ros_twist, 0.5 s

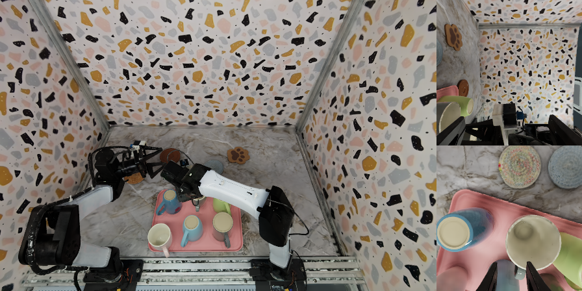R 243 34 151, 36 12 -93, 29 -96 -1, 32. L 337 146 252, 38 -93 1, -1 0 100, 91. Camera -137 -56 886, 65 -2 -76, -1 -100 2

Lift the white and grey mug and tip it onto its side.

right_twist: {linear: {x: 0.014, y: 0.015, z: -0.014}, angular: {x: -0.01, y: 0.00, z: -0.03}}
right_gripper: {position: 0.032}
left_twist: {linear: {x: 0.000, y: 0.000, z: 0.000}, angular: {x: 0.00, y: 0.00, z: 0.00}}
left_gripper: {position: 0.092}
